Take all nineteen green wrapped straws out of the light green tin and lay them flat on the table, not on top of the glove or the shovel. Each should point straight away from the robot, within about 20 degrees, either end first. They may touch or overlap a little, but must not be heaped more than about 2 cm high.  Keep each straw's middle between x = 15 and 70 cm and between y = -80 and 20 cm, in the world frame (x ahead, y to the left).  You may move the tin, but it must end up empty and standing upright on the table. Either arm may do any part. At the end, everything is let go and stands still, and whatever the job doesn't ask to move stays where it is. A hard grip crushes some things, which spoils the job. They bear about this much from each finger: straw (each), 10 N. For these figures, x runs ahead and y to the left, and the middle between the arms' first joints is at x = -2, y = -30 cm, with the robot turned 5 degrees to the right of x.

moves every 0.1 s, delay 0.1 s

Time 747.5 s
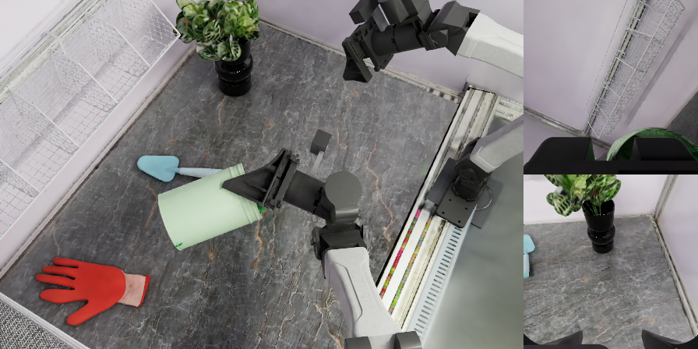C559 R553720449437566541556502583073 L485694360410491543507594534008

L507526518467510502492
L507527518467510501492
L506527518468509500492
L505527519469509498492
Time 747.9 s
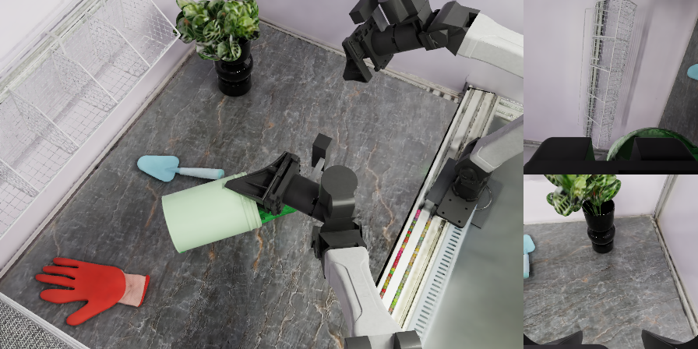C559 R553720449437566541556502583073 L486701364413503550508599508008

L504526518470509496492
L504526516471509495492
L503529513471508495492
L502531511470508494492
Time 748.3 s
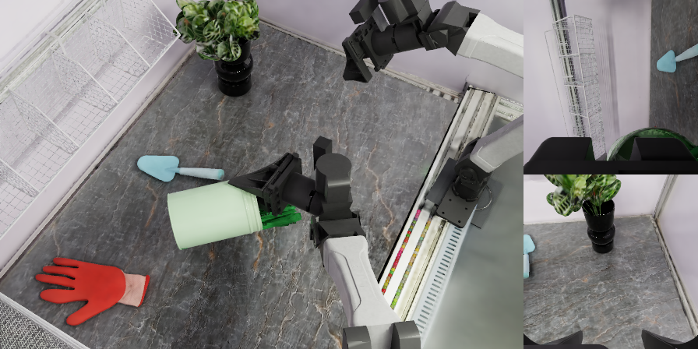C559 R553720449437566541556502583073 L487708370418521554511597480008

L502531510470507494492
L502530508470507494492
L500528505471506495492
L500528503470506496492
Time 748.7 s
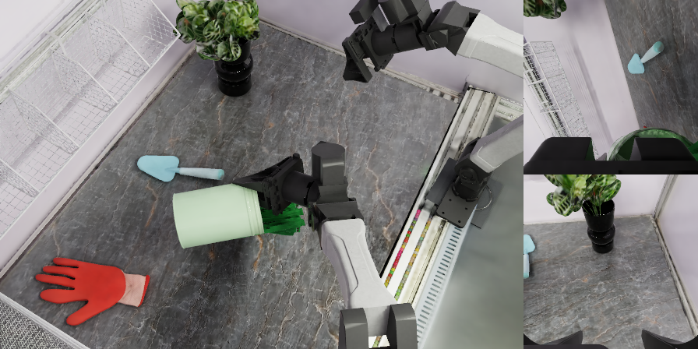C559 R553720449437566541556502583073 L488718375425542551515586451008

L499527501470506496492
L499526500469506497492
L499525499469506497492
L498524498469506498492
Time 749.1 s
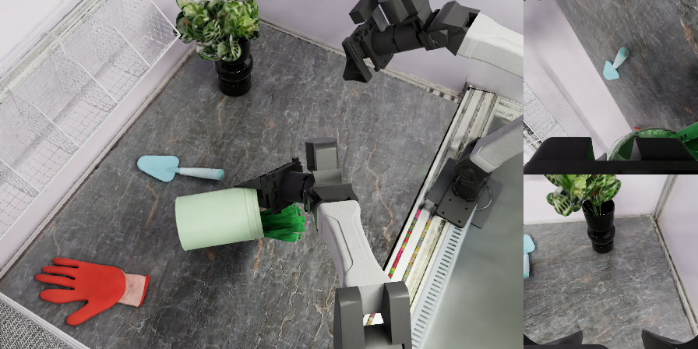C559 R553720449437566541556502583073 L488726377429557542516571431008

L498523496468507498492
L497523494468507498492
L497522492468506498492
L497521491468506498492
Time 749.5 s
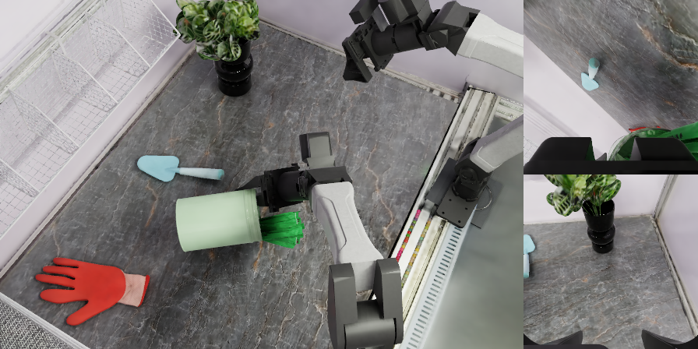C559 R553720449437566541556502583073 L489734378434569529514549414008

L497521490468506499492
L497520488468507499492
L496519487468507499492
L495518486467506499492
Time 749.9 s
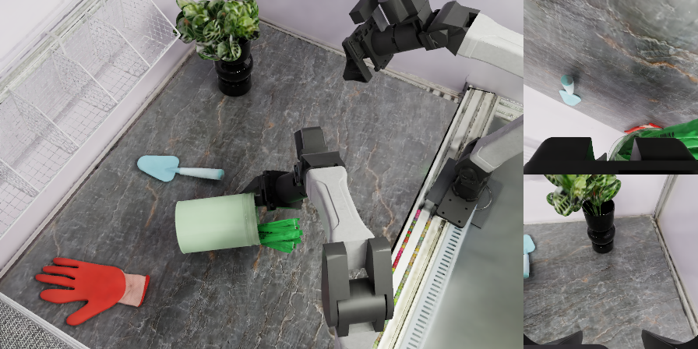C559 R553720449437566541556502583073 L489741378436576513510524403008

L494516486468506499492
L494516484467506500492
L495515482467506500492
L495508484475505501492
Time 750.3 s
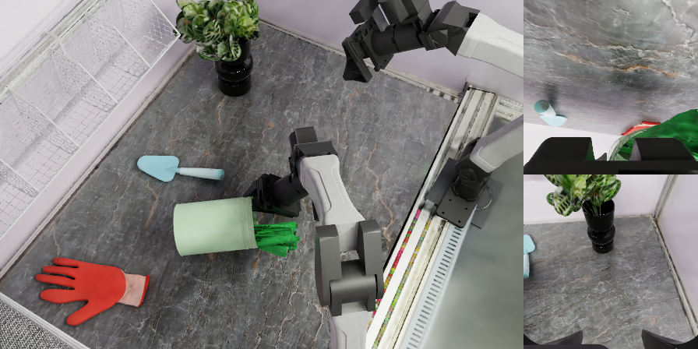C559 R553720449437566541556502583073 L488749377439579492504493400008

L494504484477505502492
L493501485478505503492
L492500487479505503492
L492499489483504504492
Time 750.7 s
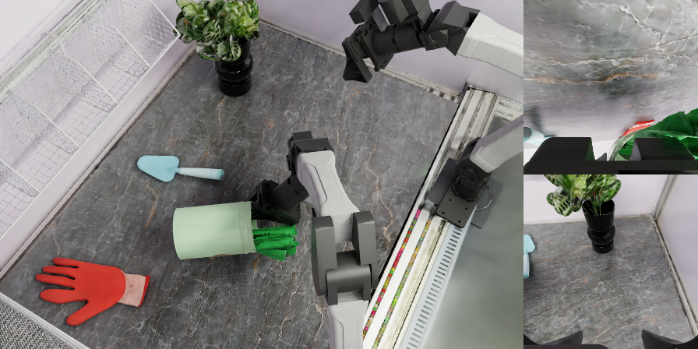C559 R553720449437566541556502583073 L488752375440578482501478402008

L492498488483504504492
L491497489483504505492
L490498490482504505492
L490499489481505505492
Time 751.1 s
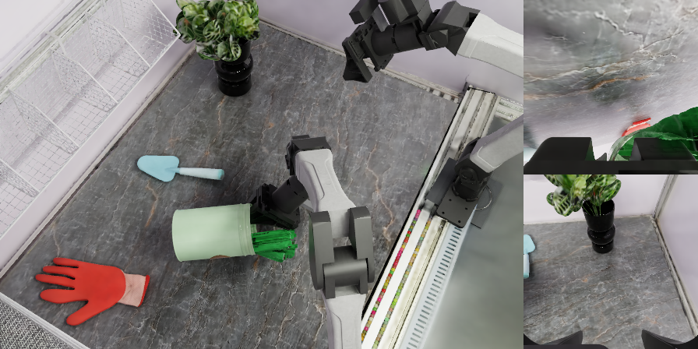C559 R553720449437566541556502583073 L488755373440576474499467406008

L491497490485504504492
L492493492489504504492
L492490494492503505492
L492489496494503505492
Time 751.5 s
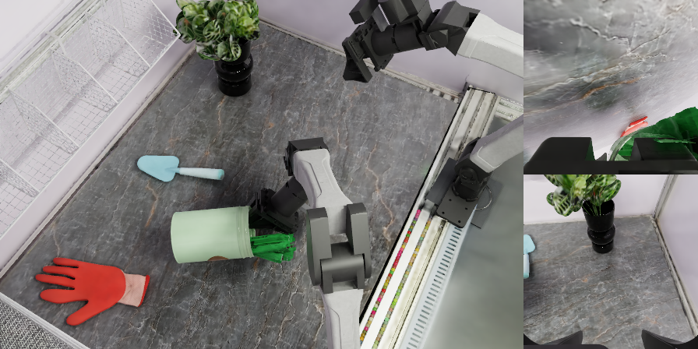C559 R553720449437566541556502583073 L487757372440573468497458409008

L492490496494503505492
L493491497495502505492
L494492497496502504492
L495495498497501503492
